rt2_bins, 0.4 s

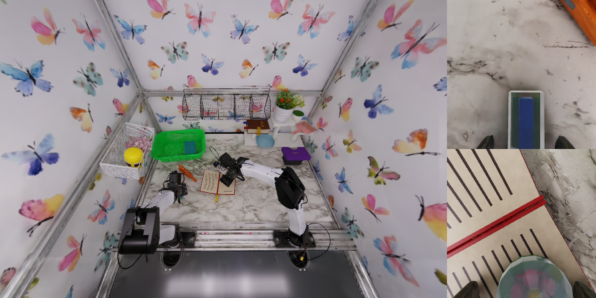R 321 32 72, 26 20 -95, 82 -57 10, 71. L 263 326 25, 47 13 -87, 26 -97 0, 49. Camera -124 59 888, 64 0 -77, 0 -100 0

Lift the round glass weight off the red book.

0 127 129 128 130 129 130 84 128 128 128 128 128 128 122
